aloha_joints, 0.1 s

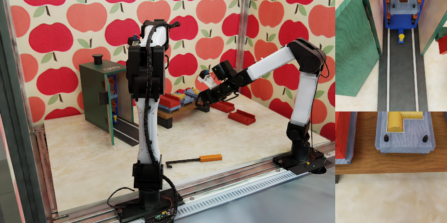R joints 28 88 51 -2 8 6, 389 -118 129, 75 24 -62, 32 -95 1, 84. L joints -30 93 103 -67 -33 -40, 377 192 295, 66 24 -71, 34 -94 -1, 79. Camera -699 577 632, 83 -40 -40, -43 -90 0
[-0.525, 1.619, 1.794, -1.171, -0.574, -0.693, 0.85, 0.497, 1.530, 0.891, -0.032, 0.135, 0.098, 0.90]

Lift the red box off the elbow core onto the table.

[-0.525, 1.619, 1.794, -1.171, -0.574, -0.693, 0.84, 0.587, 1.591, 1.032, -0.089, 0.224, 0.152, 0.91]
